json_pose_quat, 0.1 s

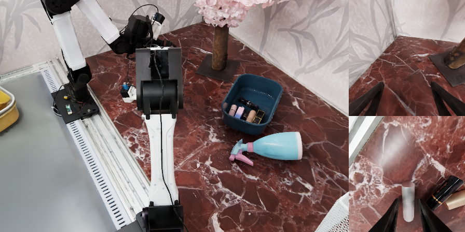R 175 78 23, -13 11 -99, 69 72 -1, 42. L 379 353 90, 86 30 -40, 32 -95 -3, 93. Camera -127 -553 738, 36 59 -72, 85 -52 0
{"right": {"position": [0.175, 0.078, 0.023], "rotation": [0.080, -0.373, -0.924, -0.030], "gripper": 0.042}, "left": {"position": [0.379, 0.353, 0.090], "rotation": [0.099, -0.827, -0.129, -0.538], "gripper": 0.093}}

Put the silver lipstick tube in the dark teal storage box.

{"right": {"position": [0.174, 0.077, 0.003], "rotation": [0.080, -0.377, -0.922, -0.028]}}
